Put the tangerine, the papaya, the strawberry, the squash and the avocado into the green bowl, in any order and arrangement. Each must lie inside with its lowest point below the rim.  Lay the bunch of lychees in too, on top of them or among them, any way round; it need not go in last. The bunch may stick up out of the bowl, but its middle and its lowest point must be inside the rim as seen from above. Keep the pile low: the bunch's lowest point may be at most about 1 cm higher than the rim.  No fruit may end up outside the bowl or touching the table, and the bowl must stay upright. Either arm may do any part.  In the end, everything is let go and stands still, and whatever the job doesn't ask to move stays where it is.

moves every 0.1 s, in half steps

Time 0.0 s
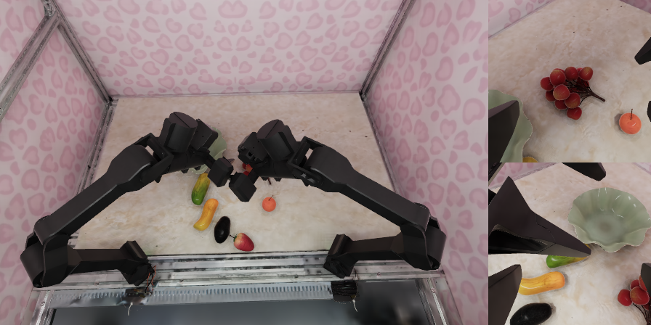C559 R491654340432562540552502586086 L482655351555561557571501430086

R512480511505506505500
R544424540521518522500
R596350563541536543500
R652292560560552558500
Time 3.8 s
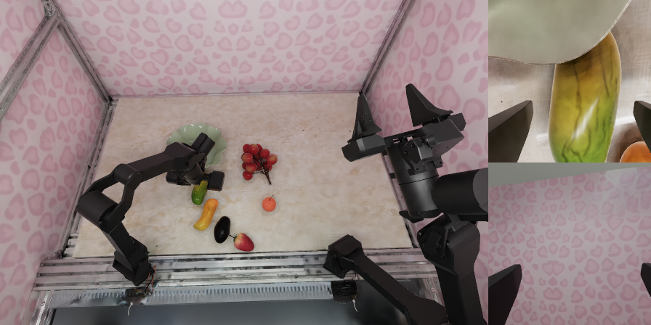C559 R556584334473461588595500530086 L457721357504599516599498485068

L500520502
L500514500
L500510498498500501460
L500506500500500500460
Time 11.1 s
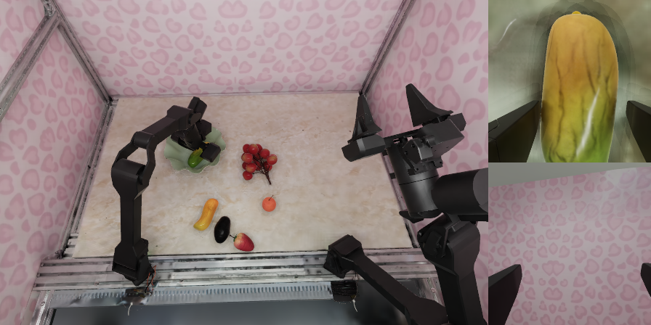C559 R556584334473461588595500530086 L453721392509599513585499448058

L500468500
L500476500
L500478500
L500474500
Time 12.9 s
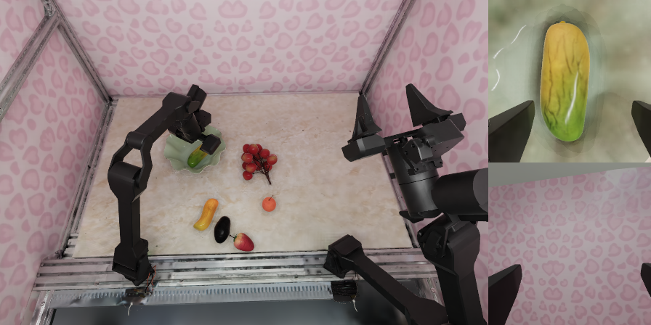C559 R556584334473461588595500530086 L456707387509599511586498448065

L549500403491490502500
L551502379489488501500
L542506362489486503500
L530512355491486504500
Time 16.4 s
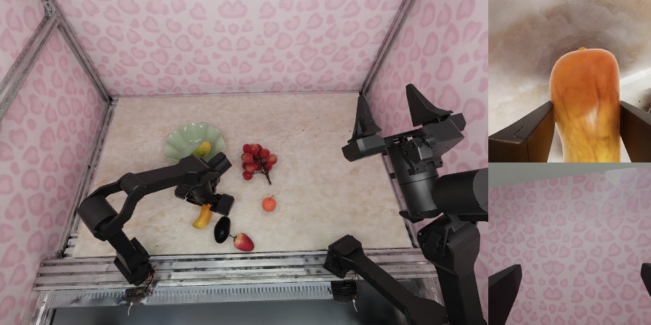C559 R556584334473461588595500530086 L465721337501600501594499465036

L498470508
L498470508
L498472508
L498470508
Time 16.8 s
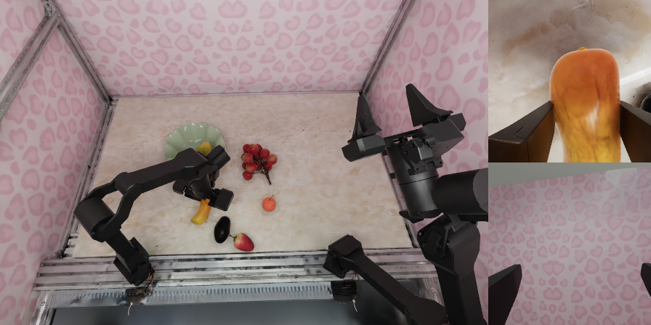C559 R556584334473461588595500530086 L464715339502600501594499465036

L497478505
L499480506
L498476508
L498470508
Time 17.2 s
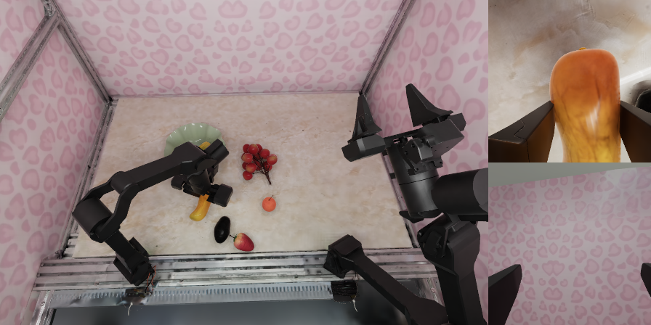C559 R556584334473461588595500530086 L464710340502600501594499465036

L496470507
L496470507
L498472508
L499480504
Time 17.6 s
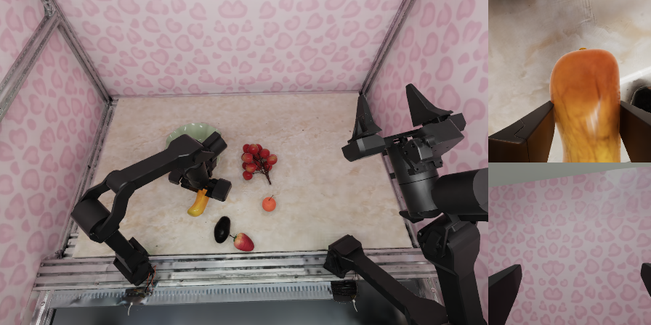C559 R556584334473461588595500530086 L463705342502600501594499465036

L500490502
hold
hold
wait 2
L500500508
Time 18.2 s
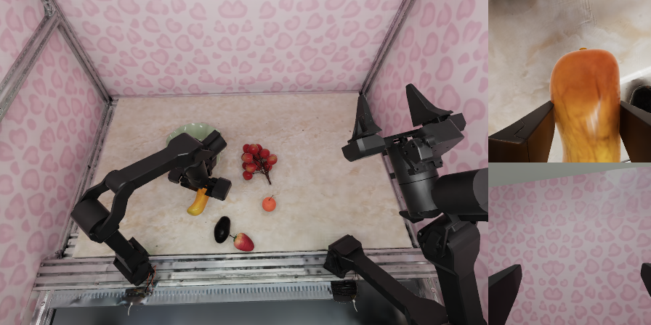C559 R556584334473461588595500530086 L463704342502600501594499465036

L501496539504498501490
L498492576510498502490
L493488612514498503490
L481490635516498504490
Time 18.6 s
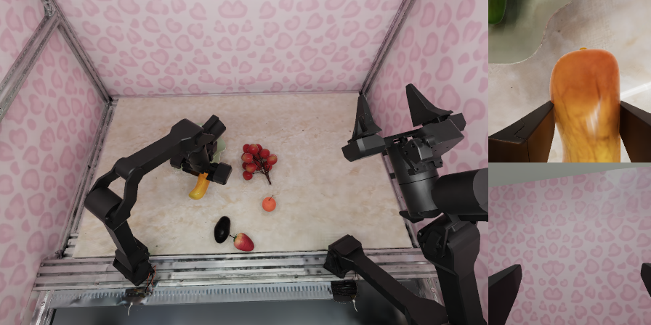C559 R556584334473461588595500530086 L462703359500600507594502466036

L467492650517496506490
L450498654517496508490
L436504649516496510490
L428508633514496510490
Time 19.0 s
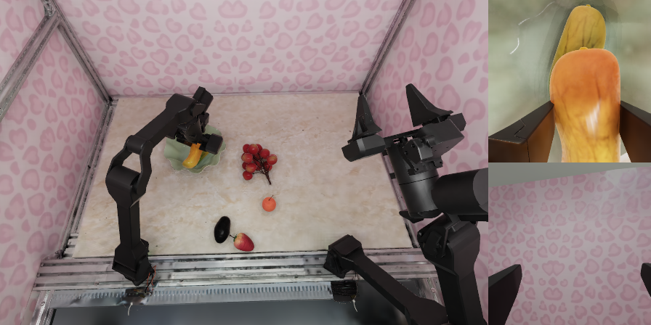C559 R556584334473461588595500530086 L453703386495599516595510469036

L429508612512496509490
L441508582510496509490
L461504548507498506490
L485502519
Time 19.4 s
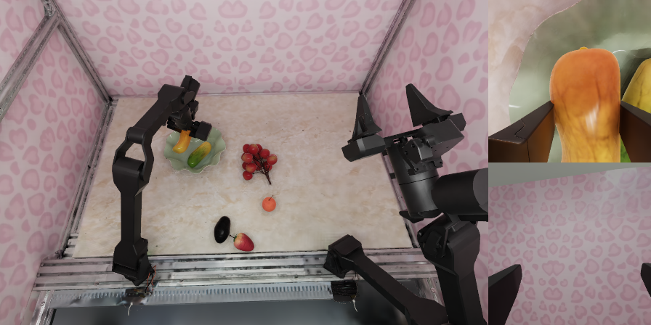C559 R556584334473461588595500530086 L440705403489597523595517472036

L497500505
hold
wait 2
L500512502
L500524502
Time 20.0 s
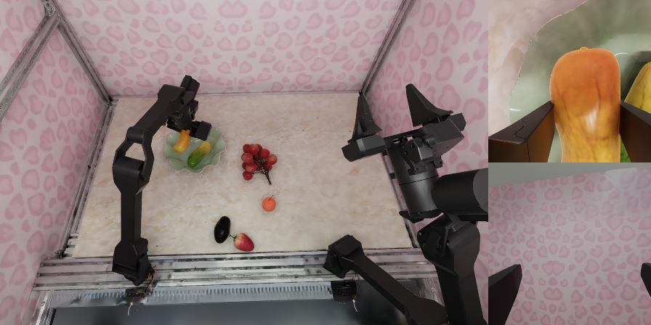C559 R556584334473461588595500530086 L440707404489597523595517472036

L498532500
L500532500
L500520500
L498518500
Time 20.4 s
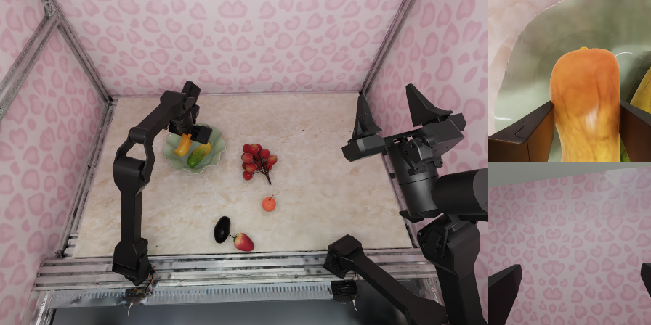C559 R556584334473461588595500530086 L440712404489597523594518472036

L498524501
L498528501
L500532500
L499522498
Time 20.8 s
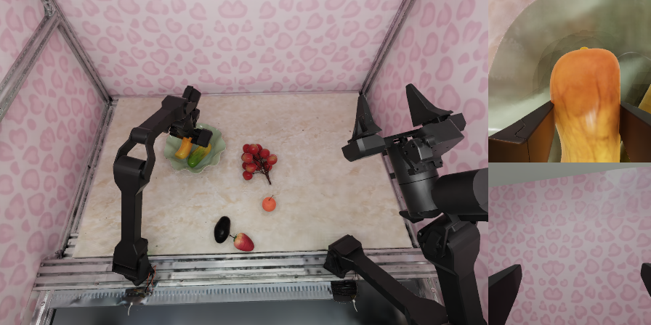C559 R556584334473461588595500530086 L440717404489597523594518472036

L500514500
L500514500
L500512500500500500514
L500508500
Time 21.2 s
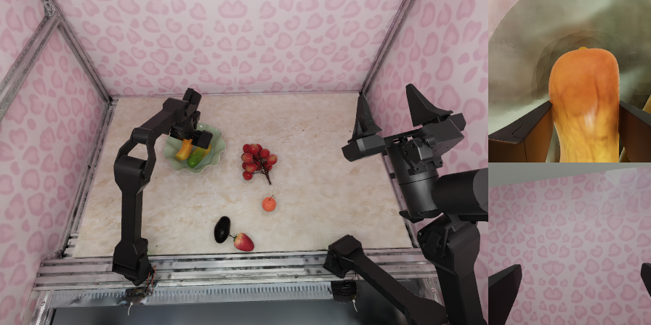C559 R556584334473461588595500530086 L440719404489597523594518472045

L499502498498500500519
L499500498
L500486498
L500476498
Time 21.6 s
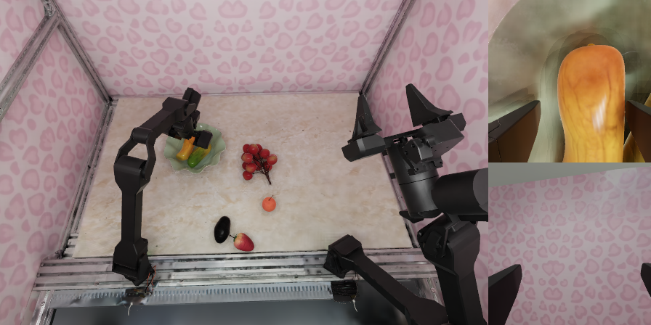C559 R556584334473461588595500530086 L440719404489597523595517472057

L500472500
L500470500
L500468500
L499470498
